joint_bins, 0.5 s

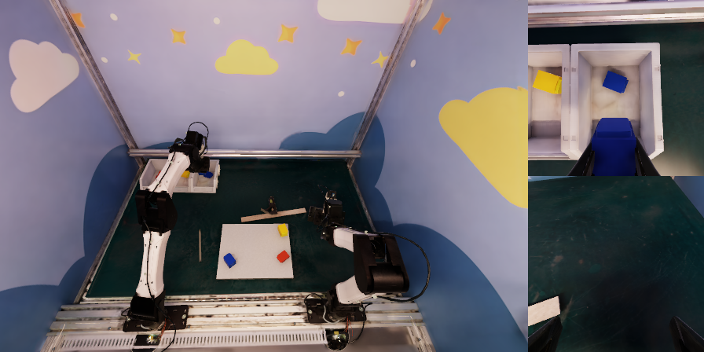R joints -1 84 29 18 8 8, 368 -337 60, 77 -16 -62, -22 -97 -2, 97. L joints -9 140 138 -59 -4 -6, 575 216 133, 48 -1 -88, -4 -100 -1, 31. Camera -156 -26 891, 67 -5 -74, -4 -100 3

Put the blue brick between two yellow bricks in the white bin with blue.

128 128 128 128 128 128 254 128 135 128 136 128 128 69
